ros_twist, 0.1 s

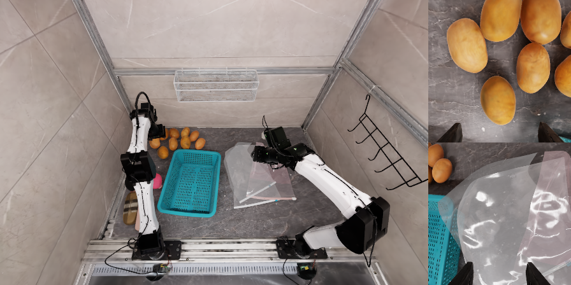R 340 -139 230, 55 26 -79, 1 -95 -31, 47. L 532 379 148, 31 1 -95, 18 -98 4, 67. Camera -128 60 879, 65 0 -76, -1 -100 -1

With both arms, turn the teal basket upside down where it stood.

right_twist: {linear: {x: -0.011, y: 0.125, z: -0.017}, angular: {x: 0.23, y: 0.38, z: 0.11}}
right_gripper: {position: 0.046}
left_twist: {linear: {x: -0.108, y: -0.051, z: 0.055}, angular: {x: -0.22, y: 0.31, z: -0.24}}
left_gripper: {position: 0.059}
